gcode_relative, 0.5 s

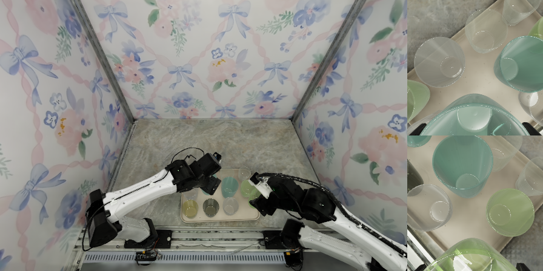R 129 -159 172, 39 42 -82, 72 -69 -1, 72. L 199 40 190, 40 -32 -86, -62 -78 1, 78. Camera -123 58 873, 64 1 -77, 1 -100 0

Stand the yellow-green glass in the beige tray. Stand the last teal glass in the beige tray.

T1 G91 G1 X-1.2 Y3.9 Z-45.6 A0.6 B-0.6 C0.3 S31.4
T2 G91 G1 X0.9 Y-1.9 Z-40.7 A0.0 B0.4 C0.1 S36.7
